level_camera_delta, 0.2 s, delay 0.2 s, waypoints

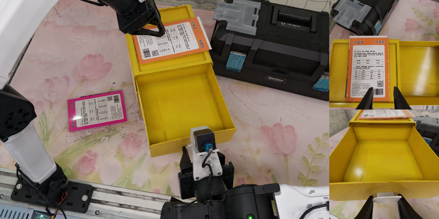R 67 552 201, -18 43 89, 98 -1 21, 38. L -13 420 423, 57 81 14, 22 1 -98, 31. Camera 744, 1 88 48, 100 -1 0

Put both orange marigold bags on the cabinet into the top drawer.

R500501500500500499489 L529551507501500499501
